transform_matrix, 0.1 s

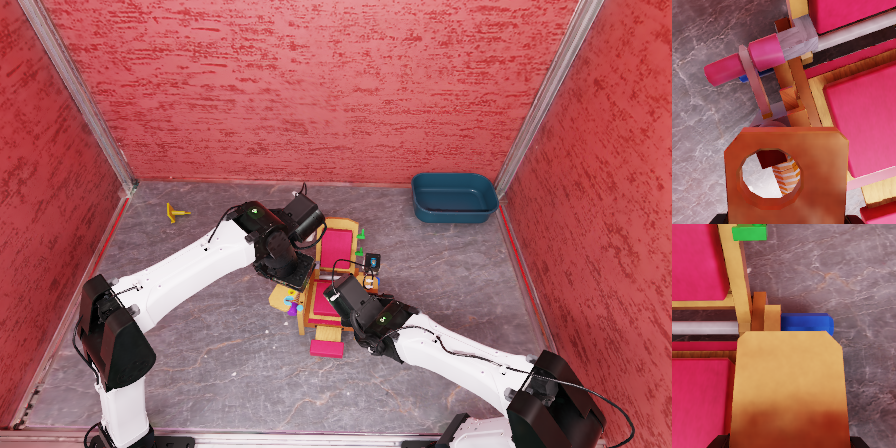R 285 -135 118, 70 -5 -71, -8 -100 0, 48. L 307 25 166, 23 -11 -97, -39 -92 1, 49. Camera -117 -55 872, 63 -1 -78, 1 -100 2
right matrix: 0.711 -0.075 0.699 0.285 -0.055 -0.997 -0.052 -0.135 0.701 -0.001 -0.713 0.118; gripper: 0.048
left matrix: 0.890 -0.395 0.230 0.307 -0.380 -0.919 -0.106 0.025 0.253 0.007 -0.967 0.166; gripper: 0.049

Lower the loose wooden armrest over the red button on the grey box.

right gripper: 0.037
left matrix: 0.889 -0.395 0.232 0.308 -0.379 -0.919 -0.109 0.025 0.256 0.009 -0.967 0.163; gripper: 0.037
